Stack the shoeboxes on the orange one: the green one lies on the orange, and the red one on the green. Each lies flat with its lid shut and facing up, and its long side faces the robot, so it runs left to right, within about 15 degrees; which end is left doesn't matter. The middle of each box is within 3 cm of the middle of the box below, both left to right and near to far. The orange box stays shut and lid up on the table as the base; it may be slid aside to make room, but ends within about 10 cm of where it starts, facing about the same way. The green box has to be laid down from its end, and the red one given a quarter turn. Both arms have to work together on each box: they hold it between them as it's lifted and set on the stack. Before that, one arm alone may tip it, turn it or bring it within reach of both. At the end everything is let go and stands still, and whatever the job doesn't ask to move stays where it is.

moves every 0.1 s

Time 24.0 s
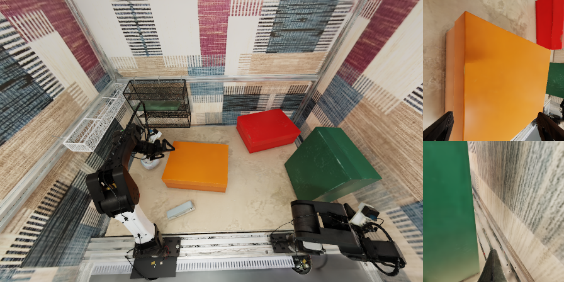C551 R643667295541519589591496459000 L439657360565571527574433498093

R495507500501499504500
R495507500502499504500
R495506500502499504500
R496504501502499503500
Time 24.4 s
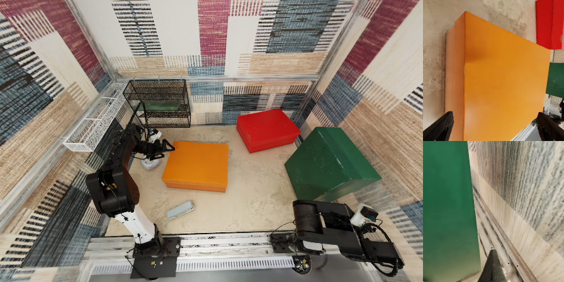C551 R642669295541520589591498459000 L439657360565571527574433498093

R497501501
R498501501
hold
hold
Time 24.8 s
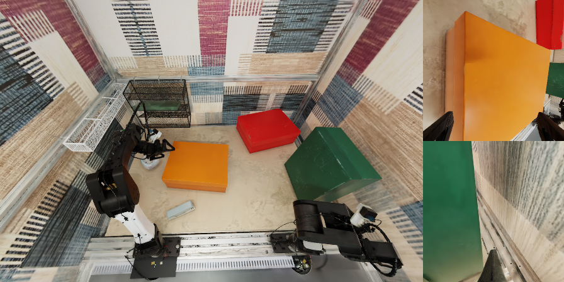C551 R641669295540519590591500459000 L439657360565571527574433498093

hold
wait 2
R506502510
R512504520
R514504526
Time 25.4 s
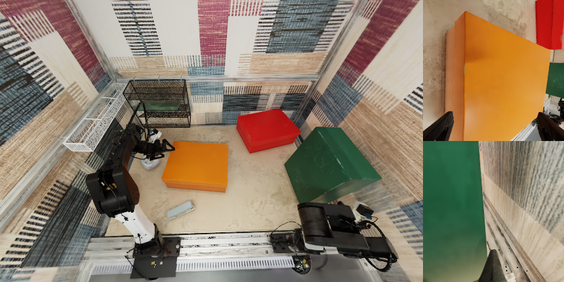C551 R641672300535520591593504463000 L439657360565571527574433498093

R518499523499505497500
R513492515500505494500
R505490509501503493500
R501491505503499493500
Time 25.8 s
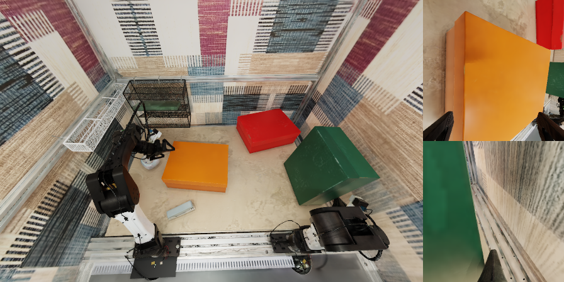C551 R641673305535519592593503464000 L439657360565571527574433498093

R498493505505494494500
R494494507507489495500
R490492510508485494500
R483489510507484493500
